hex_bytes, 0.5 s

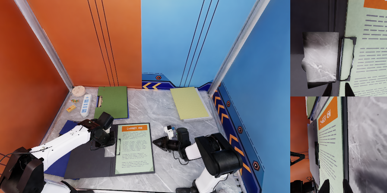R 71 806 324, -86 41 29, 43 90 1, 18. L -185 761 301, 19 98 11, 97 -21 14, 17. Camera 835, 1 76 65, 100 -1 0

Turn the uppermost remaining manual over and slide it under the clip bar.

8BE6988328ED44582767E7F84035D74D8AF16C3B1F
